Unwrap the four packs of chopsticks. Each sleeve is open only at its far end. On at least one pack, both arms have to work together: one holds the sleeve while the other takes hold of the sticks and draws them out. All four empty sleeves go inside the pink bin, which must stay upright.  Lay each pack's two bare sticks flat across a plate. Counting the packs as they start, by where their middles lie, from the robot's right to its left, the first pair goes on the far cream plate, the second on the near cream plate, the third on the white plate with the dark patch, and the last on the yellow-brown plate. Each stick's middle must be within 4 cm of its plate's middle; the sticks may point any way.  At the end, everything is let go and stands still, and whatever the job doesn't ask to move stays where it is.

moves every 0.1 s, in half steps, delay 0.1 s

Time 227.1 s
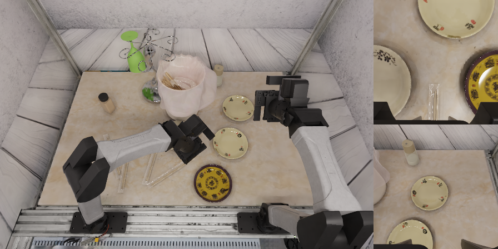C560 R570662361498568574600501502074 L498700334530593519558498418040

L487538493495504509500
L484538490493504511500
L484538490493504511500
L483536488493504511500
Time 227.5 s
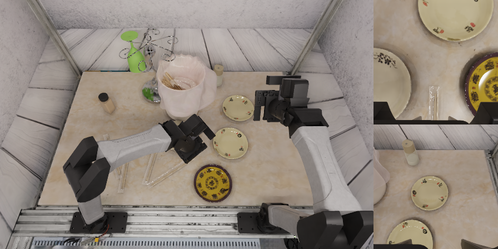C560 R570662361498568574600501502074 L499700334531593520557498418040

L486530488495502509500
L491516492497502505500
L496504498
hold
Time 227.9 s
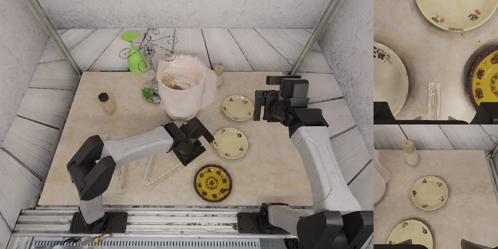C560 R570662361498568574600501502074 L497705333527595517556499417040

hold
L509504505502500499500
L519510511505500496500
L525526516
L532538521
